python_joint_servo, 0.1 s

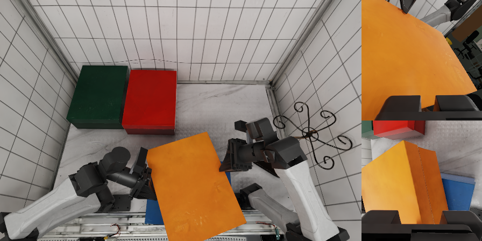R joints 22 55 73 -86 -29 28, 80 -165 260, 12 57 -81, 4 -82 -57, 19. L joints -56 39 42 -38 47 -12, -4 79 218, -29 -87 -39, -81 1 58, 0. Camera -87 -1 959, 46 -2 -89, -1 -100 1
right.servo_j([0.387, 0.962, 1.281, -1.507, -0.499, 0.486])
right.gripper.move(0.019)
left.servo_j([-0.974, 0.683, 0.727, -0.656, 0.820, -0.210])
left.gripper.move(0.000)

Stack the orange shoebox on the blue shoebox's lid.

right.servo_j([0.393, 0.940, 1.227, -1.460, -0.522, 0.495])
right.gripper.move(0.018)
left.servo_j([-0.969, 0.713, 0.685, -0.558, 0.734, -0.219])
